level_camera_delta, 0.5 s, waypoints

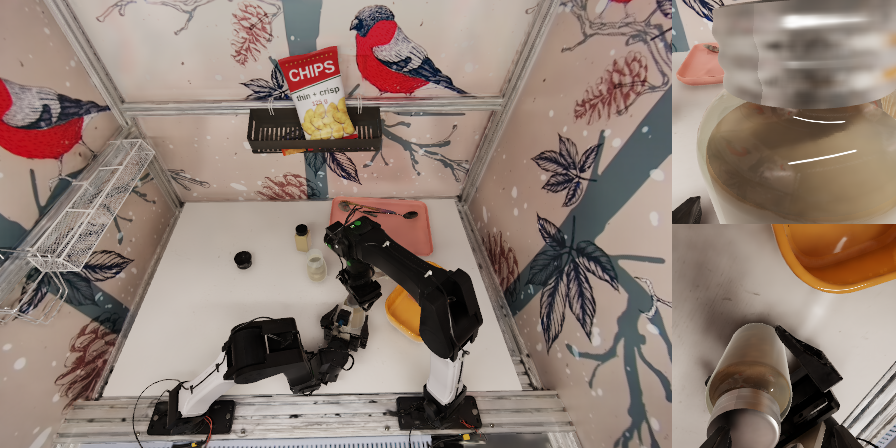R 60 746 367, 8 99 -14, 50 -16 -85, 52. L 38 856 375, 36 14 92, 93 -1 -36, 86. Camera 883, -1 76 65, 100 1 0

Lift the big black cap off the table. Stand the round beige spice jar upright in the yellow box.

R505486508505497502499 L499463464492511492501
